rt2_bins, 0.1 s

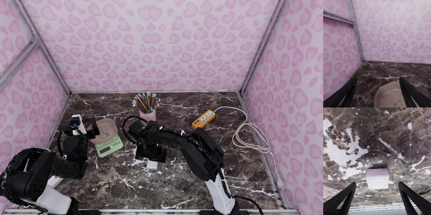R 248 -4 47, -1 0 -100, -14 -99 0, 92. L 382 316 185, 98 19 3, 19 -98 -5, 92. Camera -132 -66 886, 64 2 -76, 1 -100 -2

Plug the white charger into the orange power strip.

0 128 128 126 128 128 129 0 128 128 128 128 128 128 0
